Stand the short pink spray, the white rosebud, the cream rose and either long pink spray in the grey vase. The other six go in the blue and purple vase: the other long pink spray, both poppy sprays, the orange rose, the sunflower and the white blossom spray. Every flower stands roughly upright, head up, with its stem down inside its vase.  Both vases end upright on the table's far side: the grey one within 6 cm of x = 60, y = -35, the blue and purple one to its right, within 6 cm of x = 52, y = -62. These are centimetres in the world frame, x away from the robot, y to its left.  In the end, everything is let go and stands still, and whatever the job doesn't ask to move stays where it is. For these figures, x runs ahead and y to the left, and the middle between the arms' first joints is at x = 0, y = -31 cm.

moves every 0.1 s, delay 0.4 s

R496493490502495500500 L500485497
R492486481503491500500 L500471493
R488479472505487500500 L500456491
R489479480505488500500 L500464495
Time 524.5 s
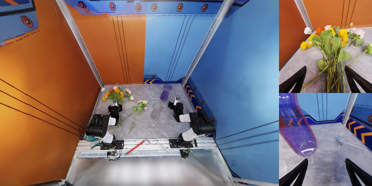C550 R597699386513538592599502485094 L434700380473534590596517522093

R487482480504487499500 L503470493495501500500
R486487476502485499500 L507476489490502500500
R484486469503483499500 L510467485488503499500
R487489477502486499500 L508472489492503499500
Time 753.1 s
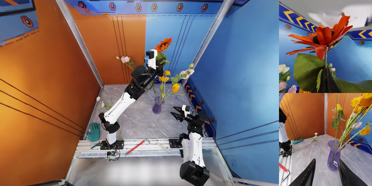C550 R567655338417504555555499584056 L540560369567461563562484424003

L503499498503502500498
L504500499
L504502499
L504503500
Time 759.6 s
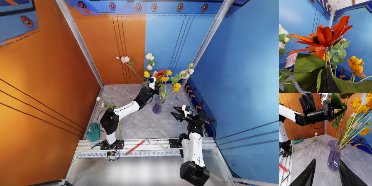C550 R567655338417504555555499584056 L547619381572477566562476425003

L502505501
L502504501
L502504501
L502504501
L502504501
L501504501
L501503501
L501503501
L501502501
L501502501
hold
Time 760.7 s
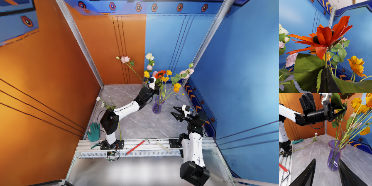C550 R567655338417504555555499584056 L547619382572478566562476425003

L501501501500500500533
L501501501500500500533
L501501500500500500522
hold
hold
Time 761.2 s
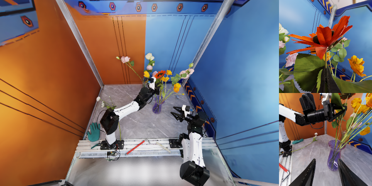C550 R567655338417504555555499584056 L547620382572478566562476425008

hold
L490503490
L479505480
L468505471
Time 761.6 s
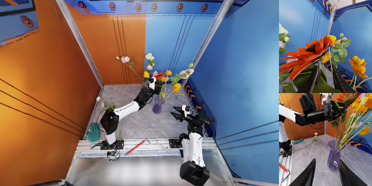C550 R567655338417504555555499584056 L547620382572478566562476425034

L471488473503500497500
L467476472504499495500
L464479473502498495500
L458492472499498497500
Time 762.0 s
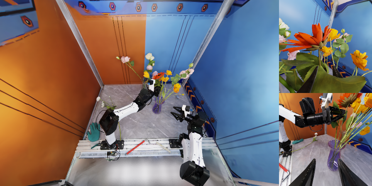C550 R567655338417504555555499584056 L545627380572484567563476426034

L467493480499498498500
L466498486495496499500
L463506490490494501500
L456515490486493503500
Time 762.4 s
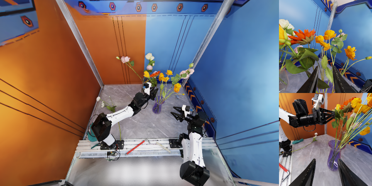C550 R567655338417504555555499584056 L536626371572483567563475426035

L451516491484492504500
L451518493483492504500
L455522494482492505500
L456529494480492506500
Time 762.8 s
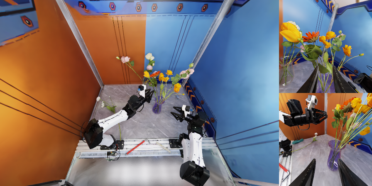C550 R567655338417504555555499584056 L526626366571486569564473429035

L457532493478492507500
L461531493480492506500
L461531491479492506500
L460532490477492507500
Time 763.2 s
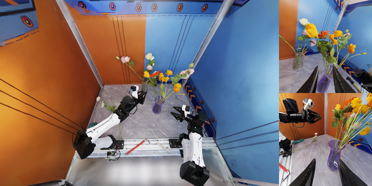C550 R567655338417504555555499584056 L512628364566497575570466438035

L467527492481493506500
L466523490480493505500
L465519488480493505500
L472510489485494503500
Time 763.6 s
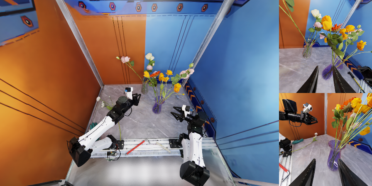C550 R567655338417504555555499584056 L499635362558515580577460451035

L471510487484493503500
L471515486482493504500
L464518487479491505500
L463521487477490506500
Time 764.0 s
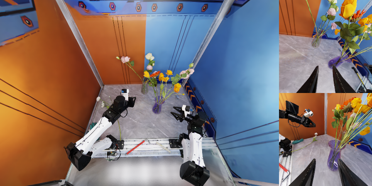C550 R567655338417504555555499584056 L489644362550536579584457467035

L465525486476490506500
L467528485474491506500
L468528484474491507495
L469526484475490507495
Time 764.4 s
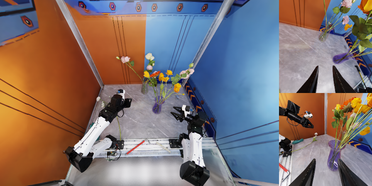C550 R567655338417504555555499584056 L479649360541551576588457481035

L469525483475490507500
L468525483475490507500
L467524483475490507500
L469524483476490507500
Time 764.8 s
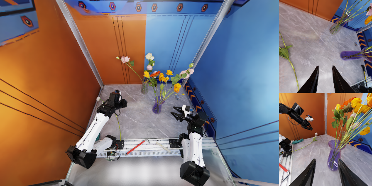C550 R567655338417504555555499584056 L469658358529571564592461501032

L469523482476491507500
L469522482476491508500
L470519482477492508500
L473516483480493507500
